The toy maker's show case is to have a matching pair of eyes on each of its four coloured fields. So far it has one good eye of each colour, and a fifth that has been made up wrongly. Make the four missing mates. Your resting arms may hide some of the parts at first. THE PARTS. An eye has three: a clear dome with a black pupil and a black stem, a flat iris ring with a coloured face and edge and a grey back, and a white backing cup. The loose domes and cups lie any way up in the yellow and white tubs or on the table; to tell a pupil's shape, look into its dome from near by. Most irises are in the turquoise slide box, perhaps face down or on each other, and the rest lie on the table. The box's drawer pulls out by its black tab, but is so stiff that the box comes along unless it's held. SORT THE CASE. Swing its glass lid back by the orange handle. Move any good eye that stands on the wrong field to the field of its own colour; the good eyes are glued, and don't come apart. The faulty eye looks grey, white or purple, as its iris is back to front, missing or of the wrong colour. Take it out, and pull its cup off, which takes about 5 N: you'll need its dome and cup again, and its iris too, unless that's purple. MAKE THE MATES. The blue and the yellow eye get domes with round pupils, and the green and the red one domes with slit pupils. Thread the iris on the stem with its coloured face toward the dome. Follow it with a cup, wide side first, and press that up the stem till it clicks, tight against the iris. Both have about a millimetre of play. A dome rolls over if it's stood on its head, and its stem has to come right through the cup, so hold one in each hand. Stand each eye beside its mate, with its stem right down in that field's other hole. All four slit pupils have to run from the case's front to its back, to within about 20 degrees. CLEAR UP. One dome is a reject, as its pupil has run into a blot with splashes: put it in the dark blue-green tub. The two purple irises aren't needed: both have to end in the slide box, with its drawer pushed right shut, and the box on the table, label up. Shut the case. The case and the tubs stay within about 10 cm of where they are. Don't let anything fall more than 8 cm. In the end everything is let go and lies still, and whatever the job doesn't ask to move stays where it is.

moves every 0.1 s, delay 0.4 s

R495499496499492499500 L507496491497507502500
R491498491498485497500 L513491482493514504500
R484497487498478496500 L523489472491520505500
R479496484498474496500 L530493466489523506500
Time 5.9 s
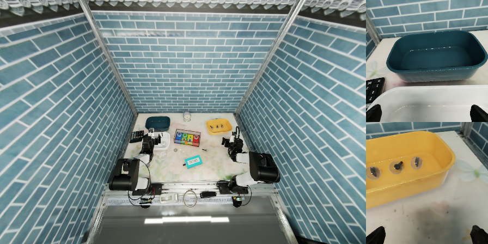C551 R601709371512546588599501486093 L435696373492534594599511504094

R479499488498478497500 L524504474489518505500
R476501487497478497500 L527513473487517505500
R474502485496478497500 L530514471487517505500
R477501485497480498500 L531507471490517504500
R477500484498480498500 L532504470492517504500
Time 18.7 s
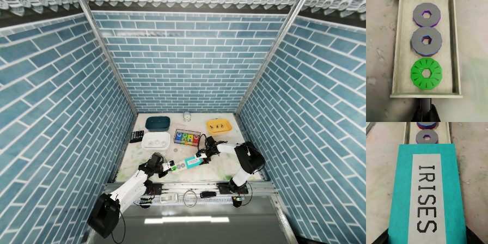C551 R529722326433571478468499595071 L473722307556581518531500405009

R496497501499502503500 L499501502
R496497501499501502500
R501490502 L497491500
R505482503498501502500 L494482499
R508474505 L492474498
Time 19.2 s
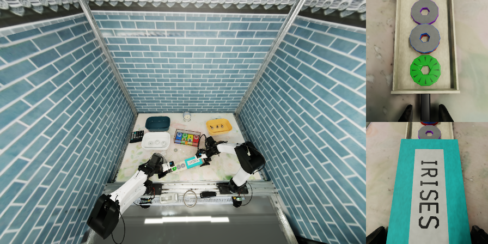C551 R530723325435573478467498594093 L472722307555582518530501405029

R509468506 L492469499
R505472505501504504500 L486471506498502500500
R502480501501508504500 L480474513497503502500
R498486500500512504500 L477475520496505503500
R498492500499511503500 L486481513498508501500
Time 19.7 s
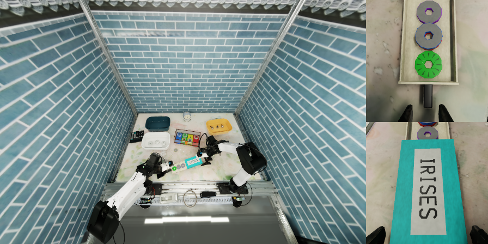C551 R532719327435573479469499595093 L470718307554582521533503406029

R495493505500513503500 L487481516499509502500
R493492509501515504500 L485482518499508505500
R493491510501517504500 L480477528499507507500
R493492510502514503500 L484482522500506506500
R493492513503514502500 L481486521499505507500
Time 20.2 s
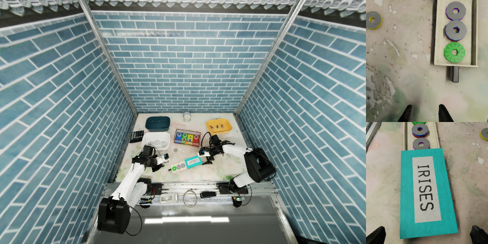C551 R534714327431571487478497598093 L461710314549585519535501406029

R492493513503516502500 L479487521498504508500
R492492513503518502500 L474484529497504509500
R493492513503514502500 L480487523498503507500
R493491516504515503500 L479489521498503507528
R492491517504517503500 L477491521496503508528
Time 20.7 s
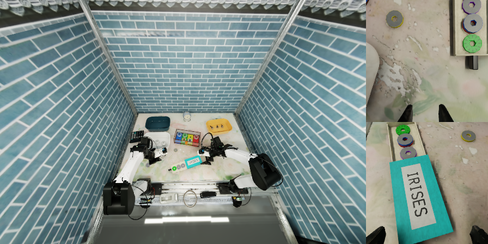C551 R532712327428569498495497600093 L455704324543589515530502405029

R491491515504518503500 L472490529496503509515
R492490516504515503500 L478492523497503507500
R491489519505516503500 L478495521497503508500
R491489519505518503500 L477497521495503509500
R489488517505519503500 L472497529495502510500
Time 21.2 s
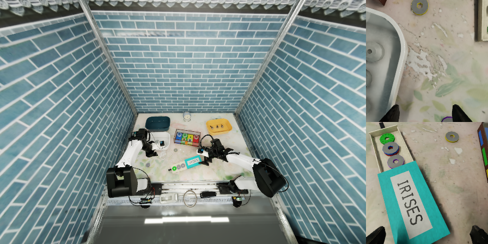C551 R530710328427568510511497599093 L446700336534593512528503404056

R492488517505516504500 L477498522496502508500
R492487520506518504500 L477503520496502509500
R491487520506519504500 L476508521495502510500
R489485519506520505500 L472511529494502511500
R492485519506517505500 L477509522495502509500
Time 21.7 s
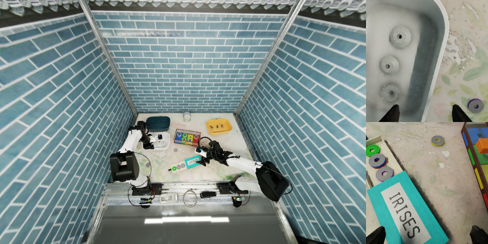C551 R528709330429568521525496597093 L438698347525596510525503403056

R492485521506518505492 L479517516495502510500
R491484521506519505492 L481525512495502511500
R488484521506521505484 L480534517495502512500
R491485520506517505484 L484526517497502510500
R489483524507521506484 L489513513500502506500
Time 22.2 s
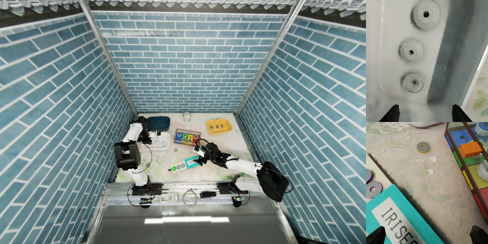C551 R524708332434567535543495590092 L430702359512599506522503403056

R485480527508525507484 L494500510502502503500
R479477528508529508484 L497497508
R478474531509532509484 L498497506
R481472533509534510487 L499498504
R483474532509535510493 L499499503
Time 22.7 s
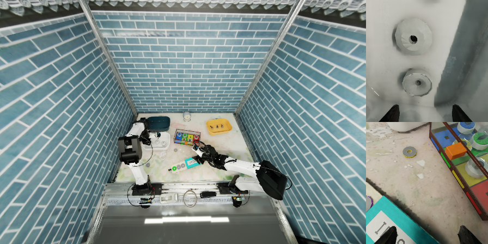C551 R522708334441566547558494581064 L424712362501600499521499402056

R486476531509535510500
R487479529509535509500
R491483526508535508500 L500502498
R493485524508535507500 L500502498
R495487522507535506500 L500501498
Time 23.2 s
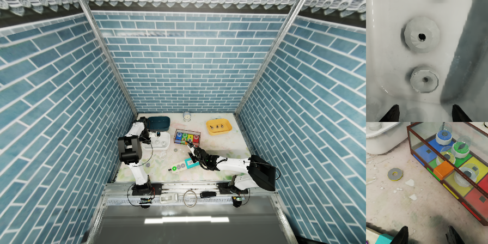C551 R513705339456562565579493561043 L423710364500600502520502402056

R498489520507533506500 L500501498
R502491516506526505500
R505493513506524503500
R505494512506524503500
R500494511507522503500
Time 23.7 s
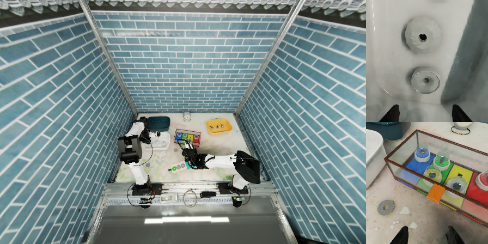C551 R506702345478557579596496529043 L423711364500600501520501402056

R501496510507524503500
R504497510507526502500
R505497509507522501500
R508496505506516500500
R510496502506510498500
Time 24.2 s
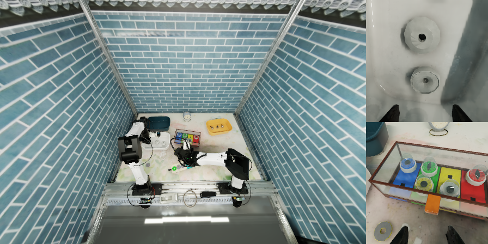C551 R504702349497555583600499504043 L423711364500600501520501402056

R506494503506506499500
R502493504506504499500
R500493504506503499500
R500494504505503499500
R500496503504502499500
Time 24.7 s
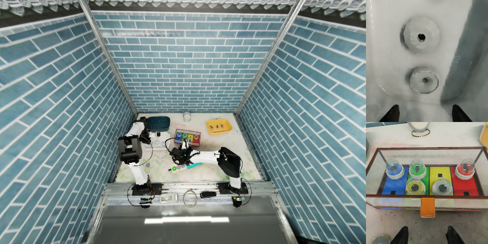C551 R505703350511555583599501486043 L423711364500600501520501402056

R500498502
hold
hold
hold
hold
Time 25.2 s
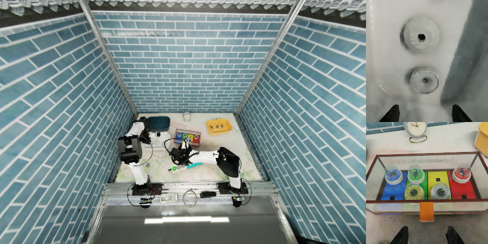C551 R505701351514551585599501483043 L423711364500600501520501402056

R499506505
R499512510
R500511510
R500513511499500500500
R502513512
R502515511
R501512509
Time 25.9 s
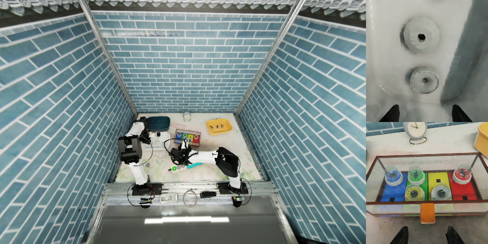C551 R505702352515549586598501482043 L423711364500600501520501402056

R501512507
R501512506
R502514506
R504516506
R504517506
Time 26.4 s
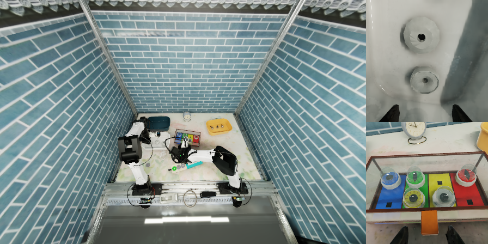C551 R505705356516549586598501481043 L423711364500600501520501402056

R504515505
R503513503
R502510501
R502510500
R502510500497499500500
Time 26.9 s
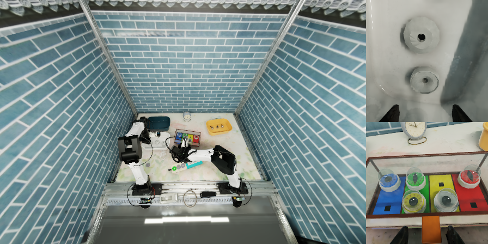C551 R505707358516548586598502481043 L423711364500600501520501402057

R502508500
R501505500
R501503500
hold
hold
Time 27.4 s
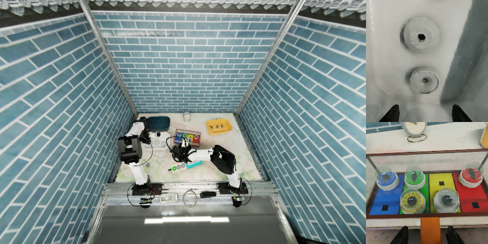C551 R505709359515549586598501481043 L423711364500600501520501402057

hold
hold
R500499500500500500495
R500499500501500500495
R500499500500500500494
